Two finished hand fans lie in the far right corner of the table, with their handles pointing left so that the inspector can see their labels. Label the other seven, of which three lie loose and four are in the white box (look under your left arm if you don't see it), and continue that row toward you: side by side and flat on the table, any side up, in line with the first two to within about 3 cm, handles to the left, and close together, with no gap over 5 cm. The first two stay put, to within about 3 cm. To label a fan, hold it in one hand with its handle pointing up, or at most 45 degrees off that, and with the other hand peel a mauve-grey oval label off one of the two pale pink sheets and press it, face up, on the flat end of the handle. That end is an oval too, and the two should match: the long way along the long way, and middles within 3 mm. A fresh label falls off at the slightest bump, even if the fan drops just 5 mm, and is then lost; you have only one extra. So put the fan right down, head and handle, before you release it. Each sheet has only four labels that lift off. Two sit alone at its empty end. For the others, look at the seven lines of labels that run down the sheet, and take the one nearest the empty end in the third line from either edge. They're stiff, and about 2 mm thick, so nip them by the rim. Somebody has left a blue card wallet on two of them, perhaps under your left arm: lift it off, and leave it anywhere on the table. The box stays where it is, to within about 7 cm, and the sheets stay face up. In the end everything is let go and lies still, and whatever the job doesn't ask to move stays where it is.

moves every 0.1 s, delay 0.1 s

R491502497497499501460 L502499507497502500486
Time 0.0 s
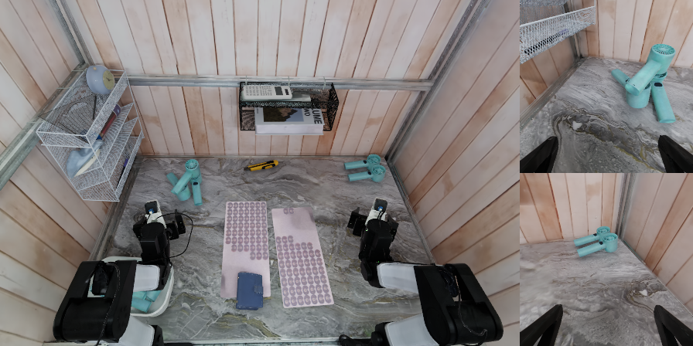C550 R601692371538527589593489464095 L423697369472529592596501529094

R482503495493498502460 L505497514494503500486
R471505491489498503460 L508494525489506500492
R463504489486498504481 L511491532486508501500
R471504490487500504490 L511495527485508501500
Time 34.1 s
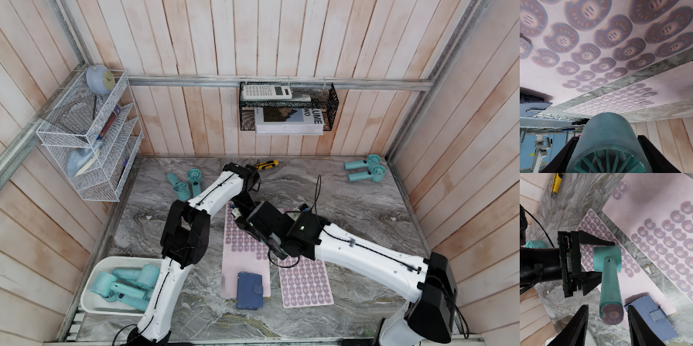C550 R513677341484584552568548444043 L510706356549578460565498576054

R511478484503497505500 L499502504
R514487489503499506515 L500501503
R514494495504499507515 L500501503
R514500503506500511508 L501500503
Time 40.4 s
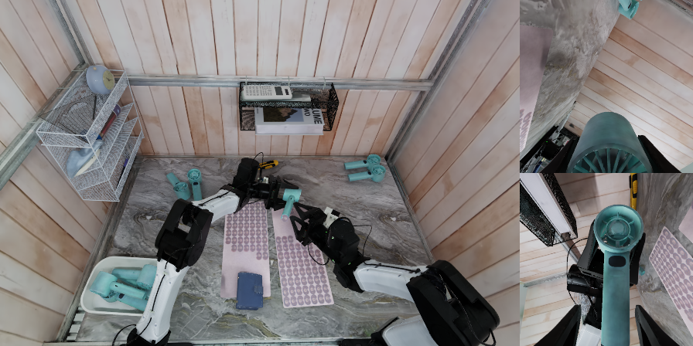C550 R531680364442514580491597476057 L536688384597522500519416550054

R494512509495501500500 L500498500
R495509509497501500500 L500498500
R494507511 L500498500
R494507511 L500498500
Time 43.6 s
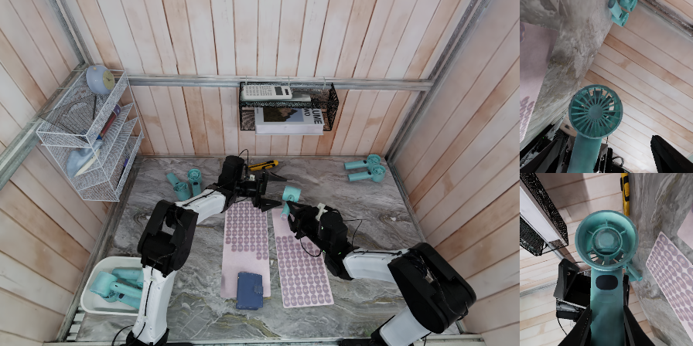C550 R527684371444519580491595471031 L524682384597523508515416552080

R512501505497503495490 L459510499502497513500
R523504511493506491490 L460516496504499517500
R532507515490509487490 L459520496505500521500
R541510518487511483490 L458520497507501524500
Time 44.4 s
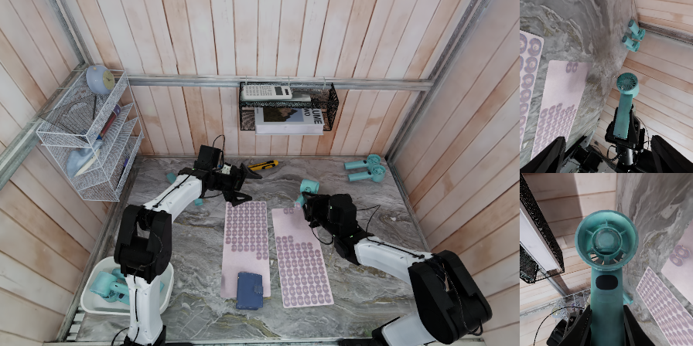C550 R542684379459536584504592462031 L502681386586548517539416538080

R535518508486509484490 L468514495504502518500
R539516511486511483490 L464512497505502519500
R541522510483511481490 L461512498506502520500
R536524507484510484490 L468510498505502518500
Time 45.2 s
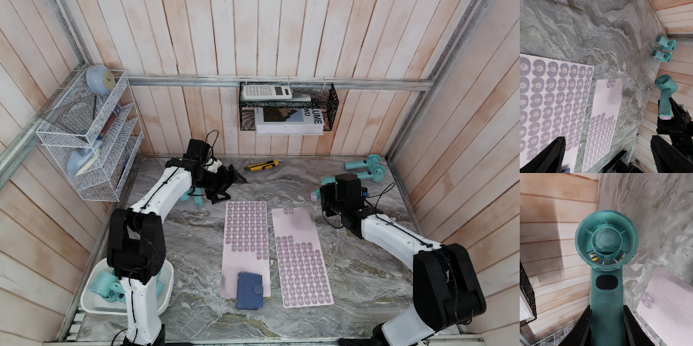C550 R561687389486560579519580443031 L486684387567570524566429523080

R545526505482513480490 L462511506507502521500
R539523504484511483490 L468511505505502518500
R543524504483512482490 L465511509506502519500
R546525502482513480490 L462513511507502520500
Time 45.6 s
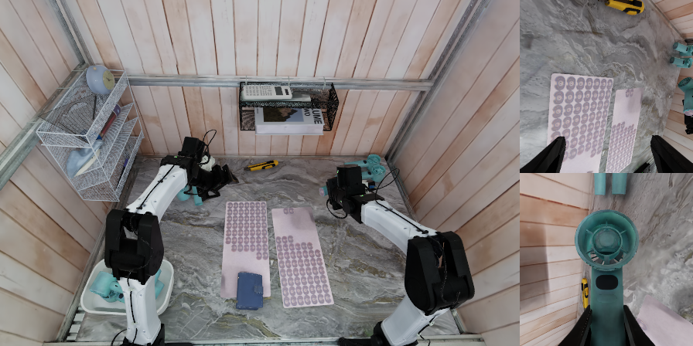C550 R570690394501567574524572434031 L478685389555578530577439517080

R540523501483512483490 L467514509505501518500
R544523500482513481490 L464517512505501519500
R548523499481513480490 L462517516506501521500
R542521498483512482490 L467516514505501518500
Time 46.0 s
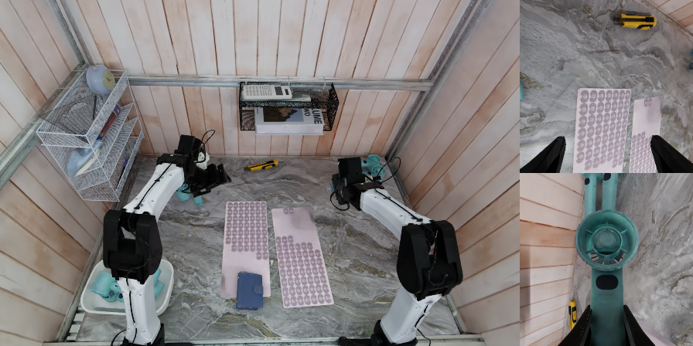C550 R580692399517573566527562426031 L470687393543583536586451511080

R546522498482513481490 L465520518505501519500
R548523497480514479490 L462525522506502521500
R541520496482512482490 L468525520504502518500
R546521495481513480490 L465529524504501519500
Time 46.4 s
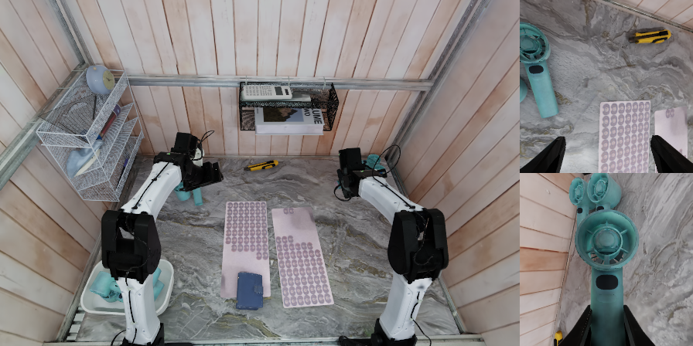C550 R590695405532575558527551418031 L463686397529585544593465505080

R549521492479514479490 L462533526505501521500
R542518493481512481490 L467531522503501518500
R545520492480513480490 L464531524504501520500
R546521489478514479490 L463532525504501520500
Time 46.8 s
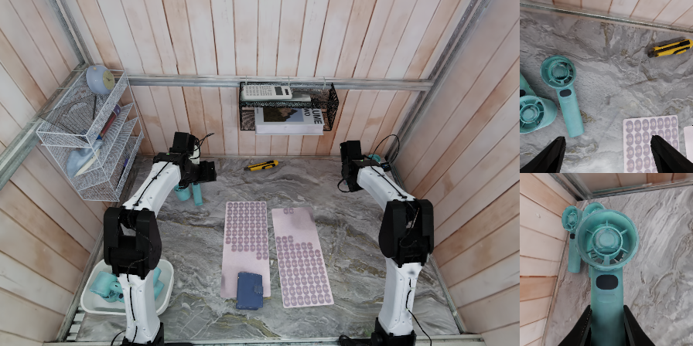C550 R600697410547575547525540412031 L455689404517584551598479501080

R542519490480512480490 L467530523504501518500
R538525486480511482490 L470533522502500516500
R532527480480509484490 L473534520501500514500
R527526483482508486490 L476535519500500513500
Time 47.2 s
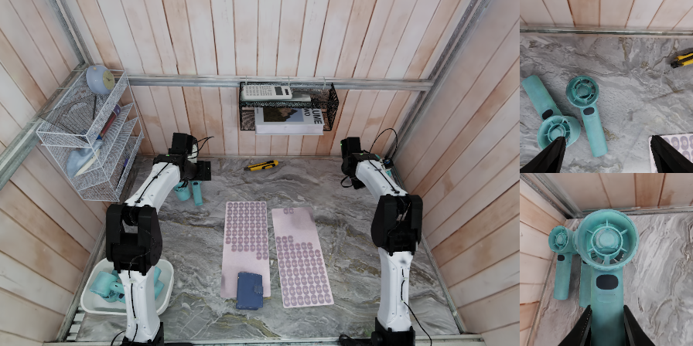C550 R608701414559572537521530407031 L449692410506582557600493499080

R524524483483507487490 L477534517499500511500
R520519482485507489490 L480529513499499509500
R517517481487506490490 L484526511498499507500
R514516480488505491490 L487526509497499505500
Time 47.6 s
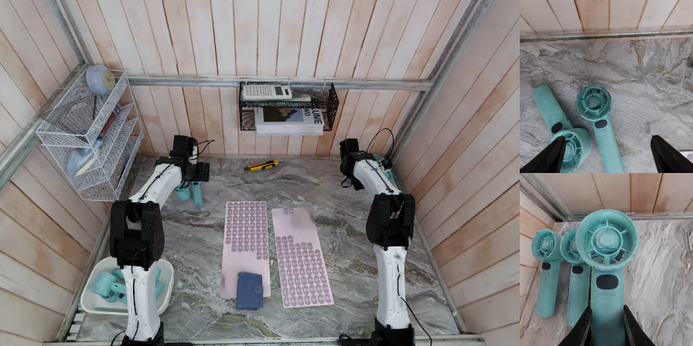C550 R612706415563571530520523405031 L445696414500580559600501498080

R513517481488505492490 L489528508496499504500
R512520481488505492490 L489531507495499503500
R512522482488504492490 L489533506495498503500
R512522481488504492490 L489532506495498503500
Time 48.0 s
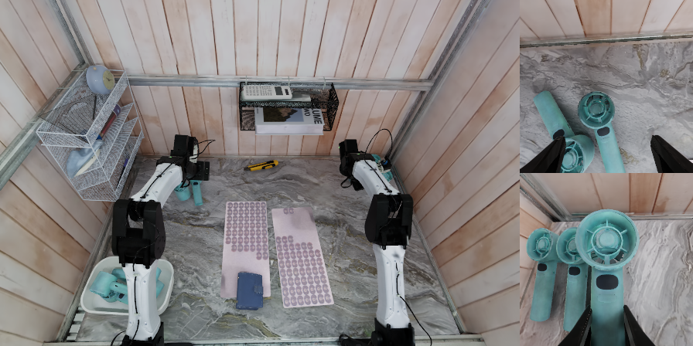C550 R612708416564571529520521404031 L445697416499580560600503498080

R512517481489504493490 L489530504495498503500
R512515481490504493490 L489527503495499502500
R512513482490504493490 L489525501495499502500
R512513481490504493490 L490524501495499502500
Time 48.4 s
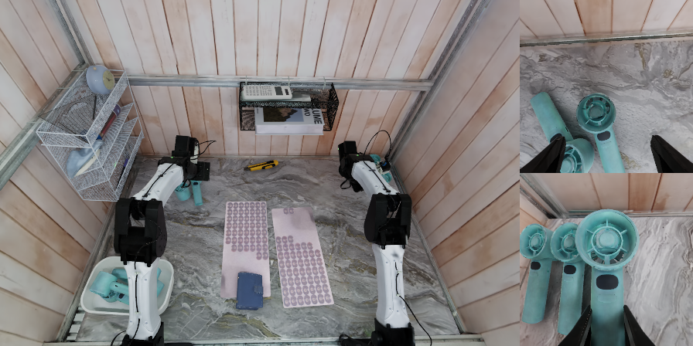C550 R612709416564571528520520404031 L445699417499580560600503498080

R512513481489504493490 L490524501495499502500
R511513481490504493490 L491525500495499502500
R510512482490504493490 L492524499495499502500
R508507485493503495490 L494517498496499502500
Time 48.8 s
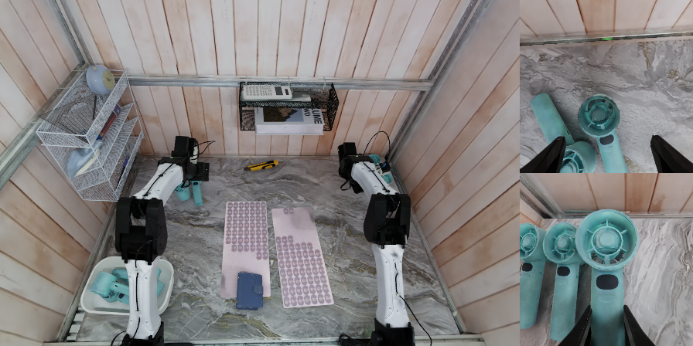C550 R614712414567570524519515403031 L443703418498581558600504499080

R505502489495502496490 L497507498
R503498494498502498490
R501499496 L500498499
L500498499
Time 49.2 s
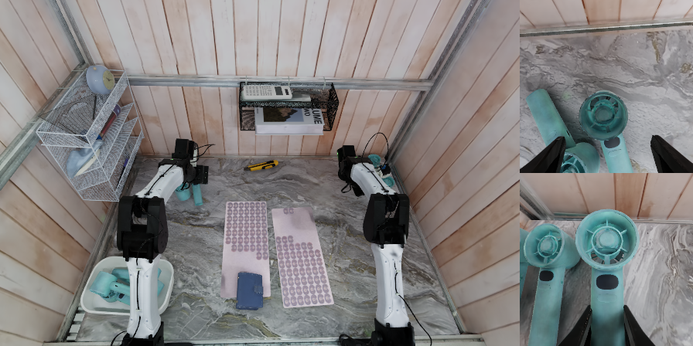C550 R615713411570569520518510402031 L442705418496582557600505499080

L501498499
R499499502 L501498499
R499499502 L501498499
R499499502 L501498499
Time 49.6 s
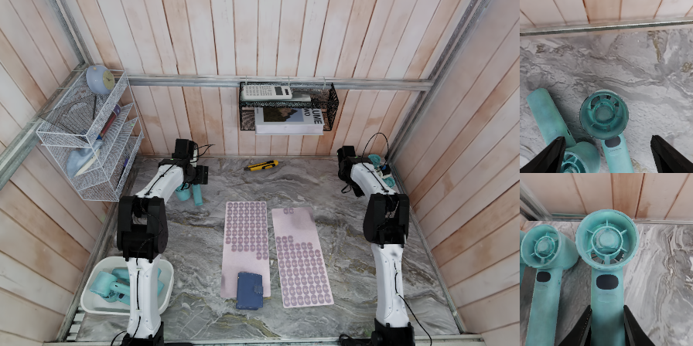C550 R616713411570569519517510402031 L442706417496583556600505499080

R499499502 L501497500
R499499502 L501497500
R499499502 L501497500
R499500502 L501497500
L500497500
L500497501
R499502500 L500497501
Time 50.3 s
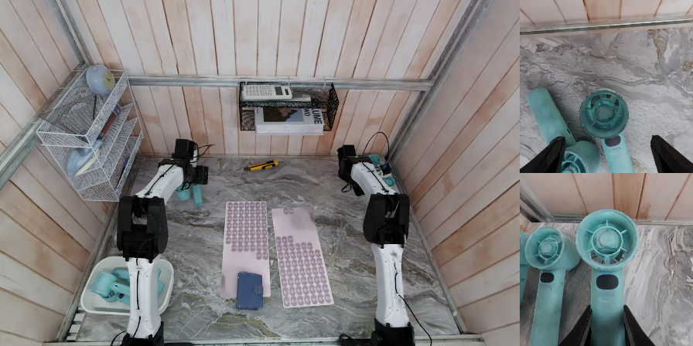C550 R616712411570569520517511402031 L442706417496583556600505499080

R499502500 L501497501
R499502500 L500497500
L500497501
L500497501
L500498500
L500498500
hold
R499503501
R498506503
R499506503
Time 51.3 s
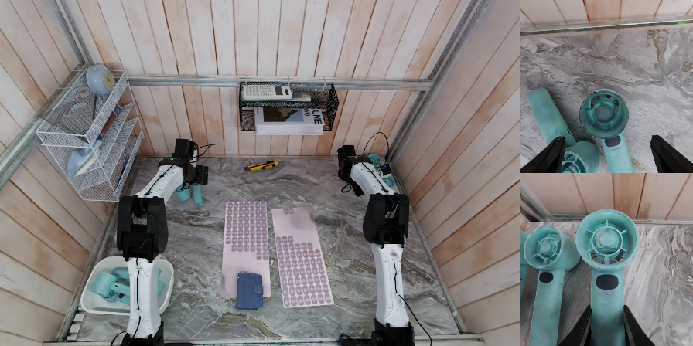C550 R616712411570569520517511402031 L442706417496583556600505499080

R499508503
R499508503
R498507504
R498507504500500499490
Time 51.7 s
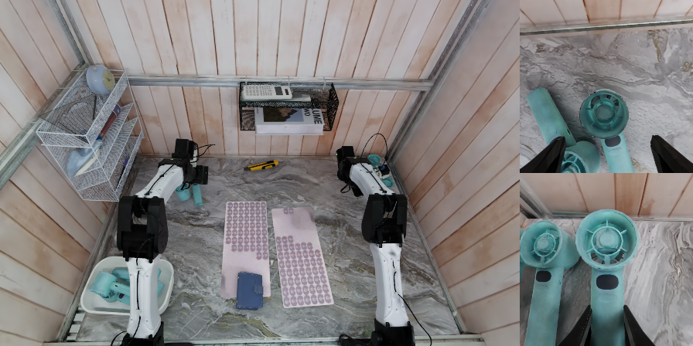C550 R615715413570569520517511402031 L442706417496583556600505499080

R498508503
R499507503
R500507501
R500506501
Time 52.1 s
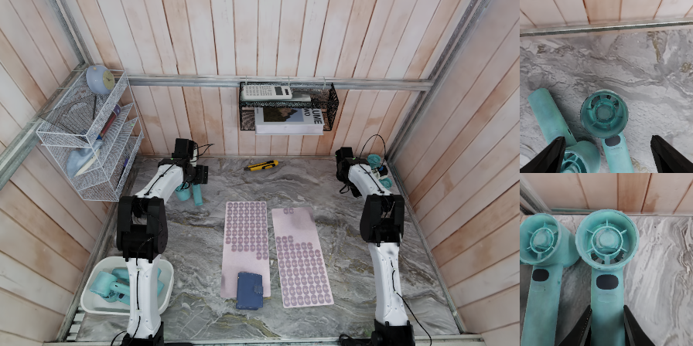C550 R615717414570569519517510402031 L442705417496582557600505499080

R500506500
R500508500
R500511499499500499490
R500514499
